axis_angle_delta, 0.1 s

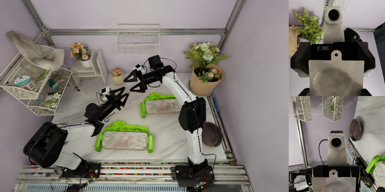R 378 50 290, -20 94 -27, 9 -26 -96, 87. L 335 71 283, 66 -70 27, -11 27 96, 53. Camera -139 -46 894, 59 2 -81, 2 -100 -1

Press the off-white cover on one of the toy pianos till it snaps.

right position: 0.0 0.0 0.0; rotation: 0.49 0.11 0.86 0.1; gripper: 8.8
left position: -0.1 0.0 -0.1; rotation: 0.21 0.30 0.93 0.3; gripper: 3.8
